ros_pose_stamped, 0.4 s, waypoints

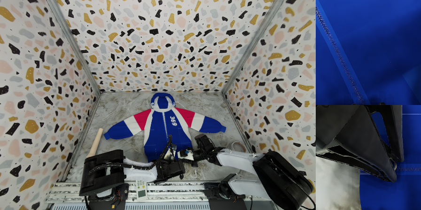R 147 -86 31, -5 79 -61, 100 6 0, 10. L 164 -27 32, 64 -30 -71, -41 -91 1, 18. Camera -62 59 790, 65 -1 -76, -1 -100 1
right_pose: {position: {x: 0.1471, y: -0.0864, z: 0.0311}, orientation: {x: -0.616, y: -0.654, z: -0.302, w: 0.320}}
right_gripper: {position: 0.0102}
left_pose: {position: {x: 0.1645, y: -0.0269, z: 0.0322}, orientation: {x: 0.905, y: -0.193, z: 0.370, w: 0.084}}
left_gripper: {position: 0.0182}

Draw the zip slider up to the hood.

right_pose: {position: {x: 0.1472, y: -0.0864, z: 0.0311}, orientation: {x: -0.620, y: -0.651, z: -0.302, w: 0.316}}
right_gripper: {position: 0.0000}
left_pose: {position: {x: 0.2444, y: -0.0214, z: 0.0332}, orientation: {x: 0.904, y: -0.195, z: 0.371, w: 0.080}}
left_gripper: {position: 0.0000}
